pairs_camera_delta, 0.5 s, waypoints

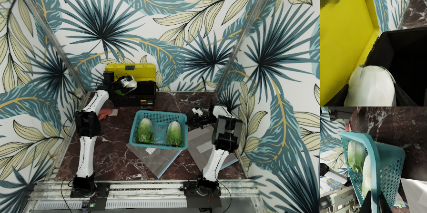R 179 113 896, -86 25 44, 50 58 64, 13. L -214 -167 1013, 65 -25 72, 42 90 -7, 66. Camera 883, 1 -62 -79

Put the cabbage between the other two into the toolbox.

R: position x=+0 y=+0 z=+0 rotation rx=-0.1 ry=+0.0 rz=+0.0 grip=-7 | L: position x=+8 y=+16 z=+28 rotation rx=-13.9 ry=+19.4 rz=-8.1 grip=-11
